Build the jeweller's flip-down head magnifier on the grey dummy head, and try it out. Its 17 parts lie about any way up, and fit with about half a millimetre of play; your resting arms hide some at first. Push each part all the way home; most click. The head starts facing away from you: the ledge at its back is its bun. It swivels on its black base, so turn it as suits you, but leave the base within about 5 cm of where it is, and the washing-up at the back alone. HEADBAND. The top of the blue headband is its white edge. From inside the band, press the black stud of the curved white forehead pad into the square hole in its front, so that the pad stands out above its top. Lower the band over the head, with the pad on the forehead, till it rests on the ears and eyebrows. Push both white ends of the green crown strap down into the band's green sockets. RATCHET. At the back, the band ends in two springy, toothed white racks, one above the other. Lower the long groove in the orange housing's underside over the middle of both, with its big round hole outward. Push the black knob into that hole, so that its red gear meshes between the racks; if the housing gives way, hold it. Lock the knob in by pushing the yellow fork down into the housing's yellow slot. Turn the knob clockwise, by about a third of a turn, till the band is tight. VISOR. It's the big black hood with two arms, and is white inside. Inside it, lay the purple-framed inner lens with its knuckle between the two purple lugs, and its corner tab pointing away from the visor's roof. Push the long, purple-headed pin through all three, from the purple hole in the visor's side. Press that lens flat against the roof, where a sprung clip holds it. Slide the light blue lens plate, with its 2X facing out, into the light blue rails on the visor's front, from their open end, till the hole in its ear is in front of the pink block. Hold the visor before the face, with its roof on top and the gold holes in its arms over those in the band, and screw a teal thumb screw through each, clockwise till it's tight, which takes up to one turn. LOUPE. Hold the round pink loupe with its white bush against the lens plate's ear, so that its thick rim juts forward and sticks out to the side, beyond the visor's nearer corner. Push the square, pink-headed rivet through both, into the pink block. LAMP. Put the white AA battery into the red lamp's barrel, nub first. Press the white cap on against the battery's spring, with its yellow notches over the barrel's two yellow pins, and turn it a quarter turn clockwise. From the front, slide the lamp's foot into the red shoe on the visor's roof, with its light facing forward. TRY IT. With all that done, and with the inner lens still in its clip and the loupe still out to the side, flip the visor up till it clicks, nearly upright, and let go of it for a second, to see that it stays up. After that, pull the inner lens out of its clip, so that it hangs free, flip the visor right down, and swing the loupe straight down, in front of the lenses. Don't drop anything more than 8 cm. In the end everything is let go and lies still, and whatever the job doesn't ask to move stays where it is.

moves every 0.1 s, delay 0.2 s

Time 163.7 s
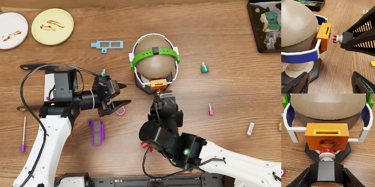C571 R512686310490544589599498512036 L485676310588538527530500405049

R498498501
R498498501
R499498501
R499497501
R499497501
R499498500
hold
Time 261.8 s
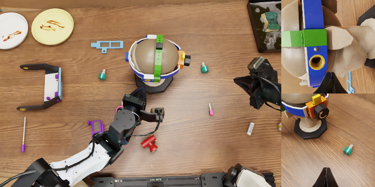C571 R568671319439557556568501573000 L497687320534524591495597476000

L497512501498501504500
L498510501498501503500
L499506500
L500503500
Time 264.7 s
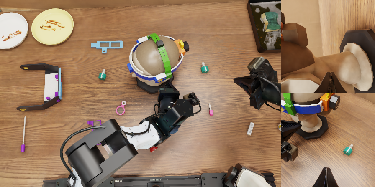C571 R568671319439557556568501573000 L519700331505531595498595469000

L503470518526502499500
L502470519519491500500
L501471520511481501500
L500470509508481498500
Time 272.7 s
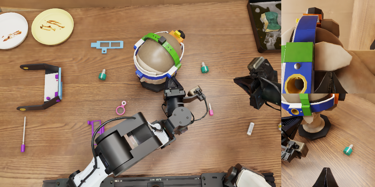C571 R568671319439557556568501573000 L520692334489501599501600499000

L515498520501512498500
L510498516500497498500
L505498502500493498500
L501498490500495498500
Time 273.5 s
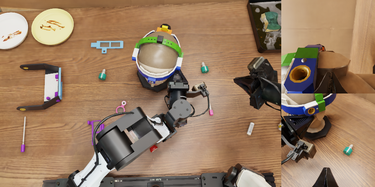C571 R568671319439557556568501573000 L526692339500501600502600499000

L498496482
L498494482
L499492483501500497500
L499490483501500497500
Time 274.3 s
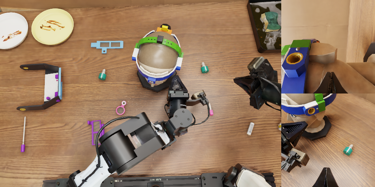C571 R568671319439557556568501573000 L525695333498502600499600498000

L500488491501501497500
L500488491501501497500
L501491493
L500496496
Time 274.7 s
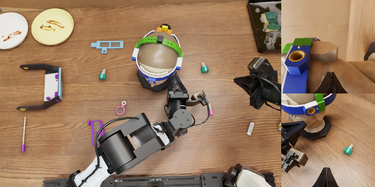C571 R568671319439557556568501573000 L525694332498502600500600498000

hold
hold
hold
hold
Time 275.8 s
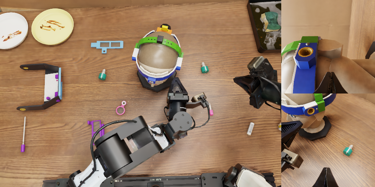C571 R567672321438556555567503574000 L525692329500503600499600497000

R477499535496491515500 L506493485492513507500
R477500534496492515500 L505494487492513506500
R475505532495492515500 L499493487491514503514
R473506531494492515500 L491496486488514502507
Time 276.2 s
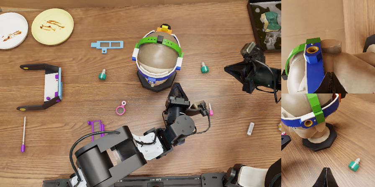C571 R562674331428551547561513578000 L525690324507511599489599490000

R473507530494492515500 L487498487487512502500
R472510527493492514500 L480498490486509497500
R471512526493491514500 L471502494485506495500
R469514526492491514500 L464506494483504495500
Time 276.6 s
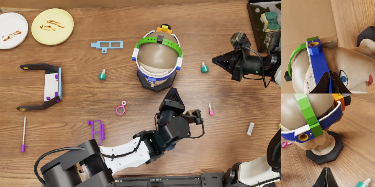C571 R554679342417542536550527582000 L521686317519525595480596479005

R469517523492491514500 L464508494483501492506
R468519520491491514500 L465509493484499490506
R467520519491491513500 L464511493484497490500
R476513514494494510500 L477511496488498493500
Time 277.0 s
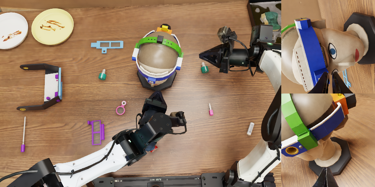C571 R545686349409534525538540583000 L507686314521539590483592464008

R486504508496497506500 L477512496488496491500
R494497504498499504500 L471516494486495491500
R496496504500499503500 L467516493486493492500
R497497504 L467513493487491489505
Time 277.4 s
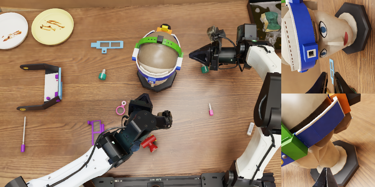C571 R538692352406528518530548582000 L497687311520548585493588452010

R497498503 L467516491486490488505
R497500503 L473516493487491490500
R497502501 L474516492487490488500
R498502500 L470518490486488487500
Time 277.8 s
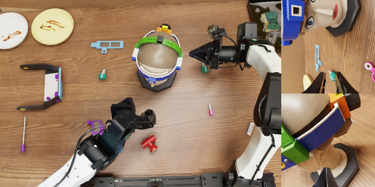C571 R538690353405526518529548583000 L484690308515556581507582443014

L466519487485485486505
L469518487485484484505
L472518488486483483505
L474519487486482483500
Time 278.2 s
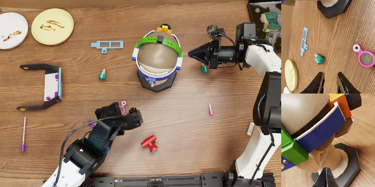C571 R538691353405526517528549582000 L473693305510563577526573436018

L477519486486482484500
L478518487487482484500
L480516488487481484500
L481516487487481484500
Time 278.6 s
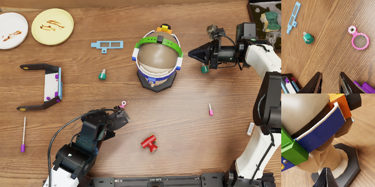C571 R538691353405526517528549582000 L464696301506570572547561436021

L483515488488481483506
L484513489488481483506
L486514489488481483505
L488513489488481484500
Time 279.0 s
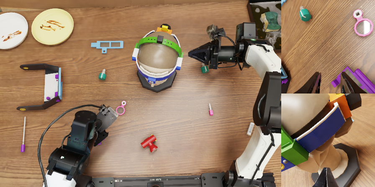C571 R538691353405526517528549582000 L456700297501576565571545445025

L490511491488480484500
L490509492488480484500
L491506495488480484500
L492503498488480484500
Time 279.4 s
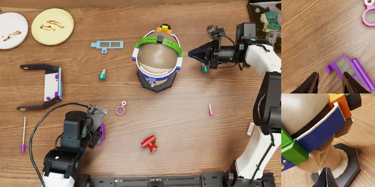C571 R538691353405526517528549582000 L450703293499582557587529459029

L494500502489480484500
L494499504490480484500
L495500506489480484500
L496501507488482486500
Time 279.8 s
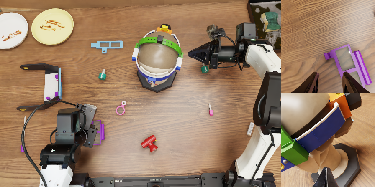C571 R538691353405526517528549582000 L447706291500589545597512477029

L499499508491487488500
L500499508493489490500
L500499509493490491500
L499502509491490491500
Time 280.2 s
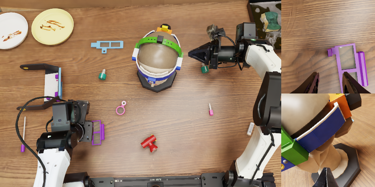C571 R538691353405526517528549582000 L445709291503594534600499494029

L498502509491491492500
L499500507495494493500
L500498506498496495500
L501497506499498496500
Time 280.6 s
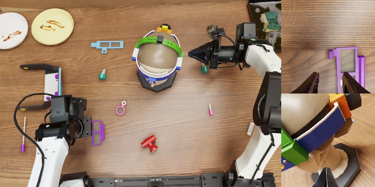C571 R538691353405526517528549582000 L444710293506596526600493504029

L500497506499499497500
L500497506499499497500
L500496506499500497500
L500497504
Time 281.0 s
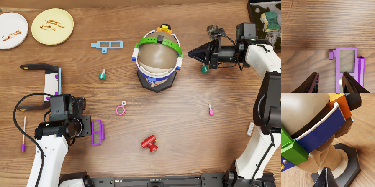C571 R538691353405526517528549582000 L444710293507596526599491506029

L501498502
hold
hold
hold
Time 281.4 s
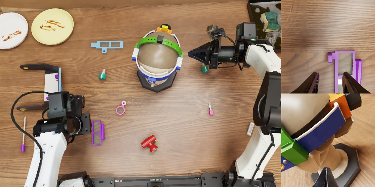C571 R538691353405526517528549582000 L444710294509596525599489507029

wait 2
R488503502
R477505503
R471510493495501501500
R473512483490502501500
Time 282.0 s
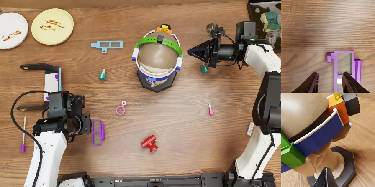C571 R536690356405525519528542586000 L445710294509596525599489506029

R484505477488508502500
R493494475490513503500
R498491474488520503500
R499495473486525503500
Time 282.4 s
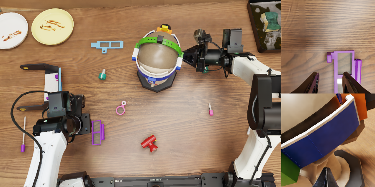C571 R527695353405523521528540587000 L445710294509596525599489506029

R497497474484524505500
R496499478485523506500
R502497482488515505500
R507496483490508504500
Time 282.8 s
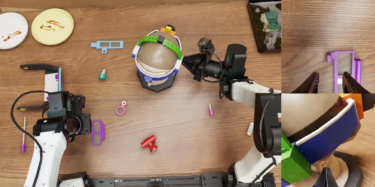C571 R529693349414523546551539576000 L445710294509596525599489506029

R510494485494503503500
R511493486496501503500
R511494487498500502500
R512494489
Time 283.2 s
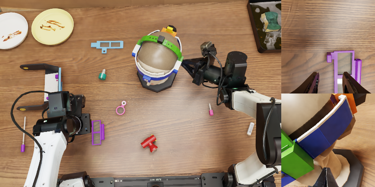C571 R531693346418525552557546568000 L445710294509596525599489506029

R513495490
R512495490
R513495490500502500500
R510496491
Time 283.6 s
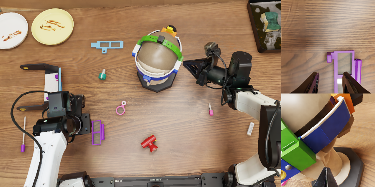C571 R534692345418525551556548567000 L445710294509596525599489506029

R507497492
R505498493
R505499493
R505499493
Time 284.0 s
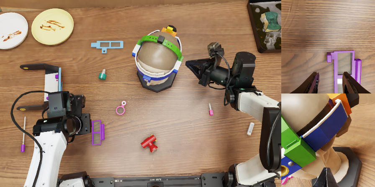C571 R535691344418525552557548567000 L445710294509596525599489506029

R505499493
R503498495
R502499497
R501500498
hold
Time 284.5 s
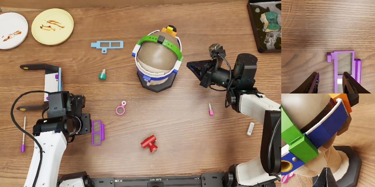C571 R536691343419525552557548566000 L445710294509596525599489506029

hold
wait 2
L500509502
L501516504500499500500
L502521503
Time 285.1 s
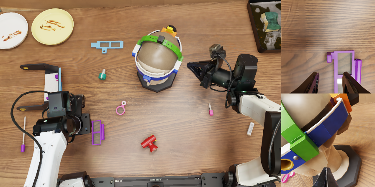C571 R536691343419525553557548566000 L445710294509596525599489506029

L503524496497499500500
L503524492496498500500
L503521492496499500500
L504519492496499500500
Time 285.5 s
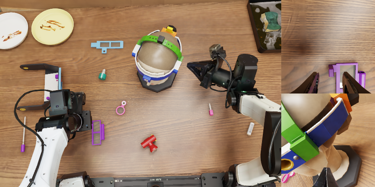C571 R536691343419525553557548566000 L444713298509596528599489506029

L505518492496500500500
L505518492497500500500
L505518492497500500500
L505515490497499500500
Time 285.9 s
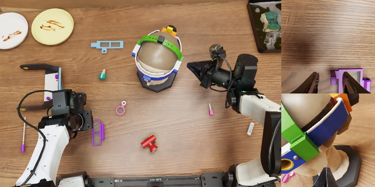C571 R536691342419525553557548566000 L444716299508596527599489507029

L505512490497500499500
L504510490497500499500
L504509491
L504509491
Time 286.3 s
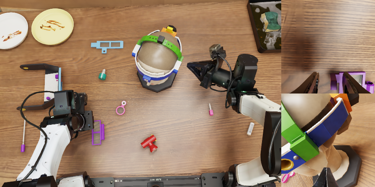C571 R536691342419525553557548566000 L444718299508596527599490508029

L504509491
L503507492
L503505495
L502502498
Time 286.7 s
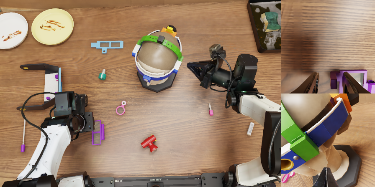C571 R536691342419525553557548566000 L444719298508596526599490508029

hold
hold
hold
L500500500500500500471
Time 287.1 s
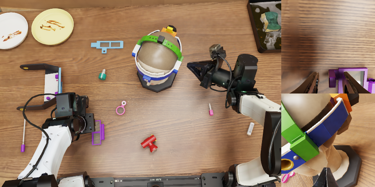C571 R536691342419525553557548566000 L445721297509597525599489508029

L500500500500500500471
L500500500500500500491
L500500500500500500494
L500500500500500500494
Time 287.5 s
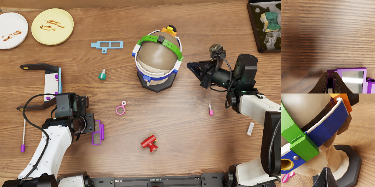C571 R536691342419525553557548566000 L445721297509597525599489508007

L500500500500500500494
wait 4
R510497499502501496500 L498485504
R521493498503502492500 L496471508
R528486500507502489500 L494457517
R519483505511500491500 L493460524507500501495
R518478508513499489500 L489463530506500501495
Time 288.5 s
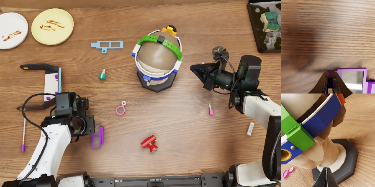C571 R541692340421531553561550561000 L445718295509598518599489509006

R521479505511499488500 L486466531
R527475504513499485500 L481464538502500500495
R520475508514499487500 L485471530
R519475505514498486500 L483474529
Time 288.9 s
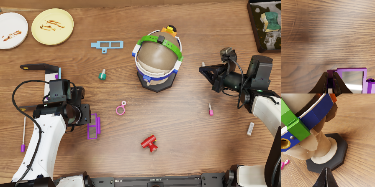C571 R548690338425537554566543561000 L443708302508598520599490509006

R521477499511498485500 L481473530501501499495
R527474495512498483500 L477470537
R521475501513498485500 L483475530502502499495
R519474497513496484500 L480478528502502498495
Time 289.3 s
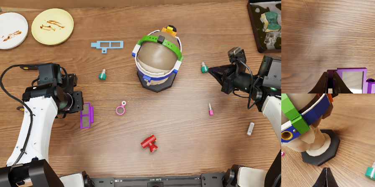C571 R555686335429543555570534563000 L437702310508598518599490510006

R519475490510495484500 L476479529501502498495
R523472485511495482500 L470478536501501498495
R518473494513495485500 L478482528502502498495
R514474491512494485500 L476486527503502498495
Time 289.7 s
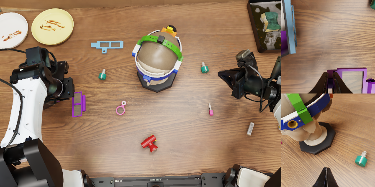C571 R561681329433550555572524565000 L431696319508598515599490511006

R512476484508494486500 L472488526502502497495
R514473478509493485500 L465489532501501497495
R512476488511494486500 L473491524502501497495
R508483500510495489500 L473496522502502497495
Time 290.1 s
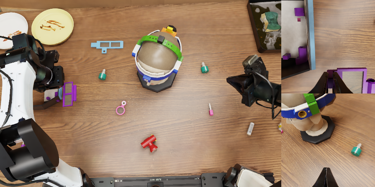C571 R565676321437556554571515569000 L422694327510599513599489511006

R504490505507496494500 L470498522502502497495
R504493506504498497500 L462502526502502497495
R503492506503499498500 L471501518502501497495
R503492506 L471505515502502497495
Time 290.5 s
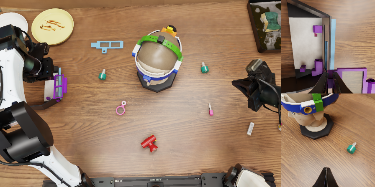C571 R566672318439557555569503572000 L413695334511599512598487512006

R502492506 L469507516503502497495
R502495505 L465511517503501497495
R501499504 L471510511501501496495
R501501503 L481510508502502497495
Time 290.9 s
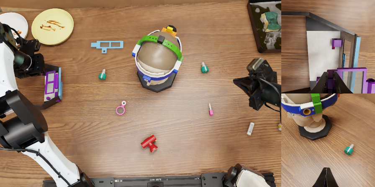C571 R567670319440557556569500573000 L404699339513599511598486512006

L488510508503502498495
L491510508503502498495
L491511507503501498495
L491511506503500498495
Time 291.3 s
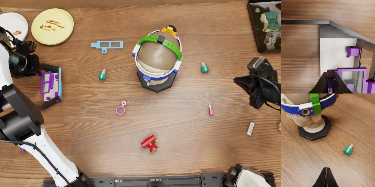C571 R567670319440557556569501573000 L399704341515598510598484512006

L492508504503500498495
L493508501502500497495
L494510500501500497495
L494513499500500497495
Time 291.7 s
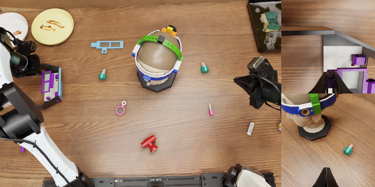C571 R567670319440557556569501573000 L397707343514598512598485511006

L495513499500500497495
L496510498500500497495
L496506497500500497495
L496504497500500497495
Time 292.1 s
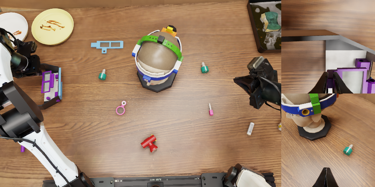C571 R567671319440557556569501573000 L397710344514598512598485511006

L496504497500500497495
L497503498
hold
hold
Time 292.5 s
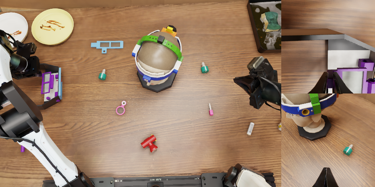C571 R567671319440557556569501573000 L396711343515598512598483512006

L500498501
L500498501
L499498501
L499498501
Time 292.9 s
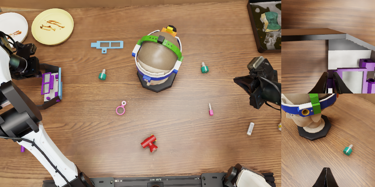C571 R567670320440557556569501573000 L396711343517598512598482511006

L499498501
L499498501
L499498502
L499498502
L499498501
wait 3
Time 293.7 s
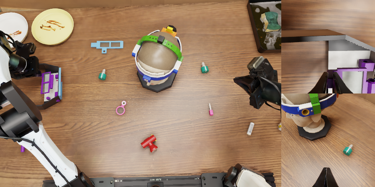C571 R567670320440557556569501573000 L395711343517598512598482511006

L501505497500501500495
L502509495501502501495
L503509493
L505509491
L503504495
L502503496
L502503496
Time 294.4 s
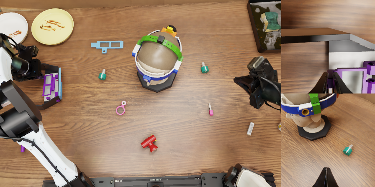C571 R567670320440557556569501573000 L396715342517598512598482510006

L502501498
L502499499
L502499501
L502498503
